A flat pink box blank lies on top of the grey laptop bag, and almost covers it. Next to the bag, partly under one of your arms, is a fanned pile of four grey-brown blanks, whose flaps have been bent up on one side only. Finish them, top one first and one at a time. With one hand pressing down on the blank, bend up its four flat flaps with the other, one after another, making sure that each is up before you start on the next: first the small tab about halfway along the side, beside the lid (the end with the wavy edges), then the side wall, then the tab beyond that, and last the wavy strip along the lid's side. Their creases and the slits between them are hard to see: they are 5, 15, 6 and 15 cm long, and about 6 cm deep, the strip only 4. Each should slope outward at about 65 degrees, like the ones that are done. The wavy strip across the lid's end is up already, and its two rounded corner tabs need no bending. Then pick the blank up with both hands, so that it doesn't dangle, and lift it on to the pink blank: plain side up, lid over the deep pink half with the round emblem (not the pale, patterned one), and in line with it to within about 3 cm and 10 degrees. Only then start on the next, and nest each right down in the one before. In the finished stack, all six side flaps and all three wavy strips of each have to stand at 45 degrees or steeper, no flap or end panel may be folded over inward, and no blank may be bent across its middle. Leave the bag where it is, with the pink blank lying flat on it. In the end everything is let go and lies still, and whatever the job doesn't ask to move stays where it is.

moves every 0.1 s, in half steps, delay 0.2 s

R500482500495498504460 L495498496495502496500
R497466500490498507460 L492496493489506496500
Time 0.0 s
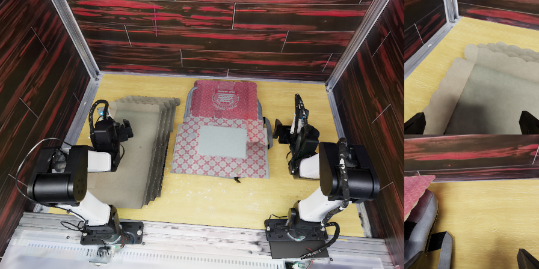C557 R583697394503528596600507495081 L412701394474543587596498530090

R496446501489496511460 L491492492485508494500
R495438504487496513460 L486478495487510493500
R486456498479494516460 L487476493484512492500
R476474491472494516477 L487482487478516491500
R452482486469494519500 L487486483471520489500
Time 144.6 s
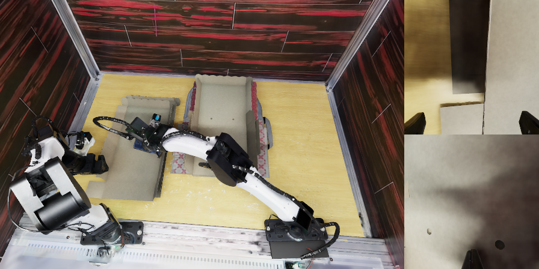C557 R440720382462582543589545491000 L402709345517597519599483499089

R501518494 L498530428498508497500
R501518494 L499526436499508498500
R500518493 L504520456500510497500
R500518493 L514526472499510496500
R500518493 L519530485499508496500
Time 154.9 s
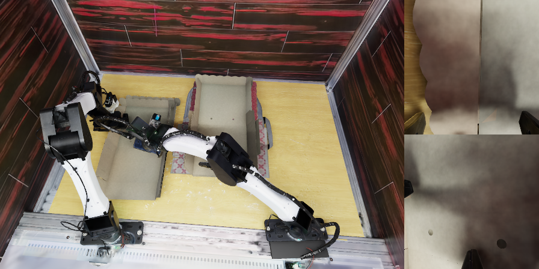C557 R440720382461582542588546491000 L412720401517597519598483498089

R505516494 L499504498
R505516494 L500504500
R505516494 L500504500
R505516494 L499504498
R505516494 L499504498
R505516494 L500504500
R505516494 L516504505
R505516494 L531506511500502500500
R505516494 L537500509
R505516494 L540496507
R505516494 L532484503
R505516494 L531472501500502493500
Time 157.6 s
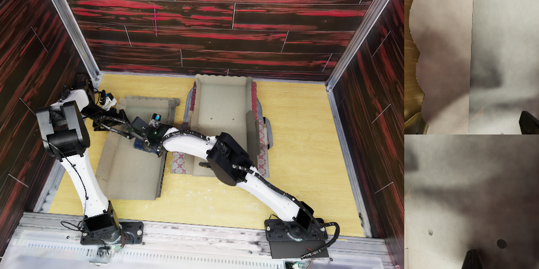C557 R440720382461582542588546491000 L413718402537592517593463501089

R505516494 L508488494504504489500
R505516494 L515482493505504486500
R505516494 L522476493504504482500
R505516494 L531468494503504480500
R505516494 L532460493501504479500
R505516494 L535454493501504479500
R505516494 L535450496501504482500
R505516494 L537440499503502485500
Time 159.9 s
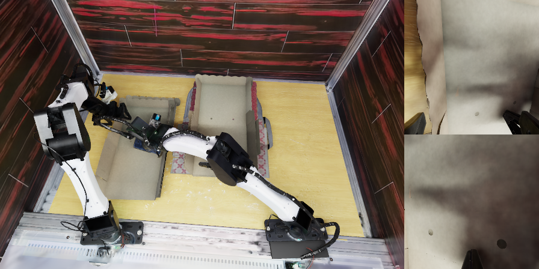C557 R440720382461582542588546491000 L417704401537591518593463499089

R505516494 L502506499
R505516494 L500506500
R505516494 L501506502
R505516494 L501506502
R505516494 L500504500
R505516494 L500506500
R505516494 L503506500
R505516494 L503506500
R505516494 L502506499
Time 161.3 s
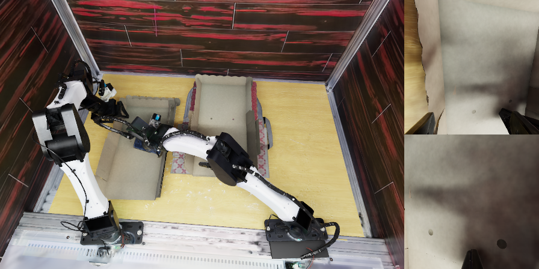C557 R440720382461582542588547491000 L414703400537591518593462499048

R497468500502500503500 L456488423505502506495
R496454498505500506500 L478492411506504508500
R497454500505500506500 L481494416509506511500
R497456500505500506500 L484502429511506511500
R496454498504500505500 L481508439509504511500
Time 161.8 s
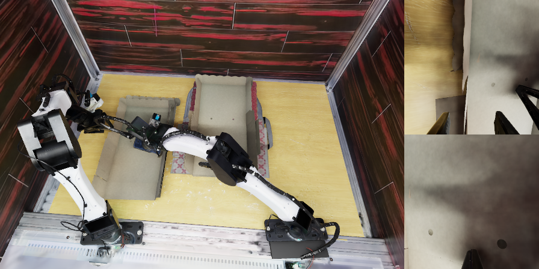C557 R440720382461582542588547491000 L408704386537591518592462502041

R496456498 L482508451509504511500
R496456498 L482502473509504511500
R496456498 L488506481507504510500
R496456498 L492510486506502511500
R496458498 L497514482504502509500
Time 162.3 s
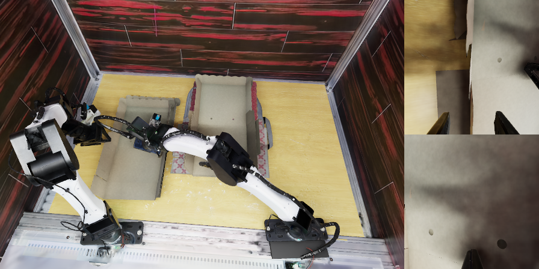C557 R440720382460582542588547491000 L406706377536591520593463500041

R496458501504500505500 L495512484503502508500
R494460505506500505500 L493508488504502509500
R493468508506500505500 L493506490504502509500
R496482508505502504500 L493506488503502508500
R498494507 L493506488503502508500
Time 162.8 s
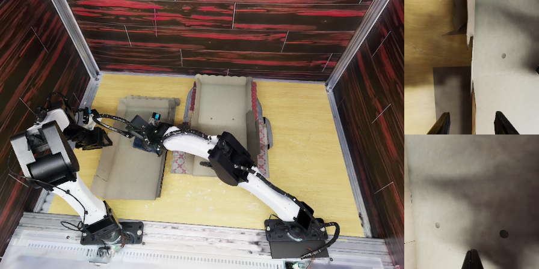C557 R440716381459581541587548492000 L408710374536591520593463500041

R498500507 L493502490503502508500
R498500507 L491498492503500508500
R498498507 L489494496504500509500
R496500505 L489494496503500508500
R498502504 L491494494502500509500
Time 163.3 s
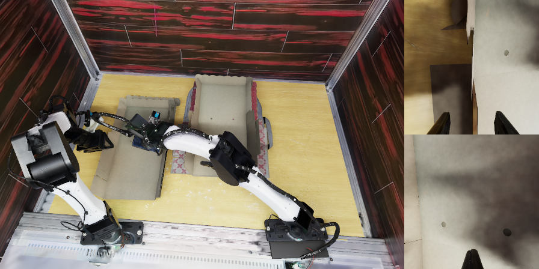C557 R440715381459581542587548492000 L408711373536591521593464499041

R500504503 L490494493500500507500
R500508500 L492494493502500506500
R502508499 L494498495
R502508499 L498502497
R502508499
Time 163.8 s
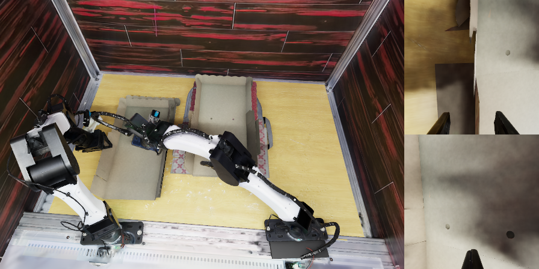C557 R439714382458580543587549492000 L407710373533592522594466499041

R502508499
R502508499
R502508499
R506478495498498497527 L499498498499500498460
R511450491498498497527 L498496497499500498460
R511440489498498497519 L496496498499498498482
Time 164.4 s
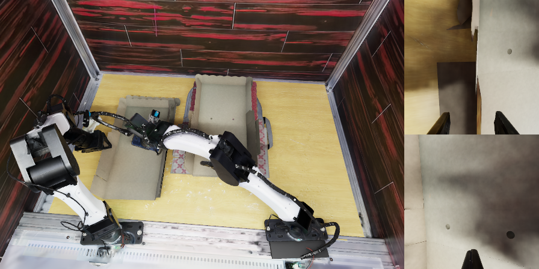C557 R439714382459580543587549492007 L407711373533592522594467498019

R523424480496498495500 L492498499
R531410471498498494500 L489498499
R542410460496496491500 L489498499
R549420455496496488500 L489498499
R560452449493496485500 L477498500
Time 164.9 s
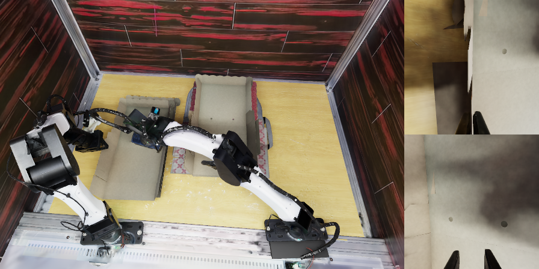C557 R442705379461582542588546492026 L408710372535591522594465498002

R565490450493496480500 L467496500
R563512454491496479500 L464494502
R545510470495498486500 L478498504
R536500475497498490500 L490504503
R531490479497498492500 L494508502496504495500
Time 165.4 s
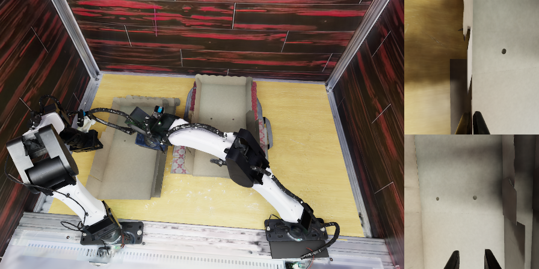C557 R450700371466586538592539494026 L401708372531592524595468500002

R530484480 L492506503
R528484481498498494500 L491506504
R528488481498498494500 L494504505
R525488481 L495504504
R529492478498500494500 L495504504
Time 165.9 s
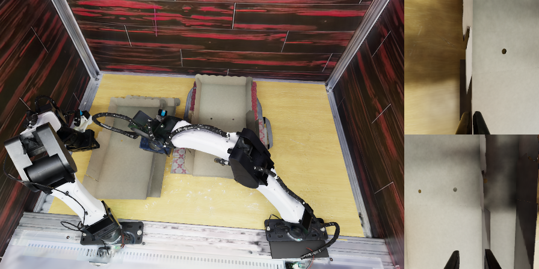C557 R453700369468587537593536494026 L399709372531592523595468499002

R527490482498500494500 L498506504
R519488488 L501506504
R518488491 L504506505
R520492493 L504504505
R520492493 L504504505
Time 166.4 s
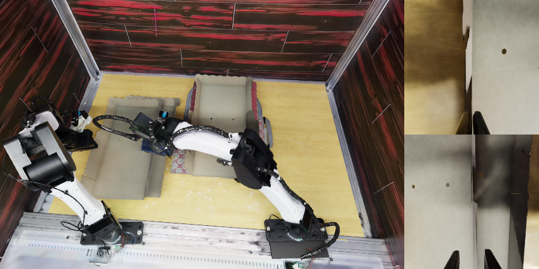C557 R455700367469588536594535495026 L398709372531592523595469499002

R518490494 L505506504
R515488493 L505506504
R514490495 L507502502
R510494497 L507500502
R506502498 L507498502
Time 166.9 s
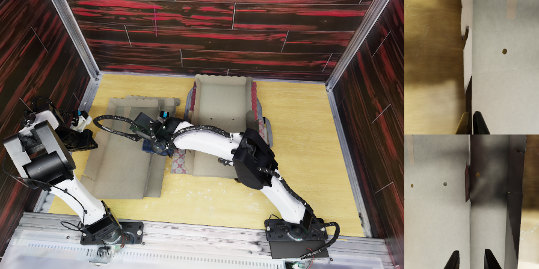C557 R457699366470588536594534495026 L397710373532592522595468499002

R503506498 L507498502
R502506499 L506498501
R500506500 L506498501
L504500502
hold
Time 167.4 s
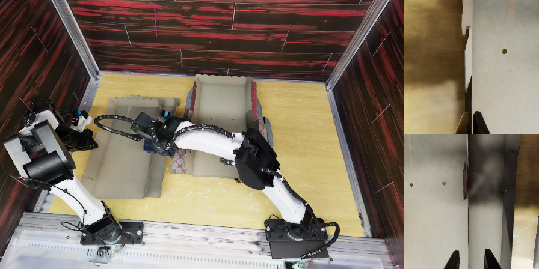C557 R458699366471589536594533494026 L398709373533592522594467499002

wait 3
R495510506
R490518513
R485526517
R481536522
R477546525
R477554525
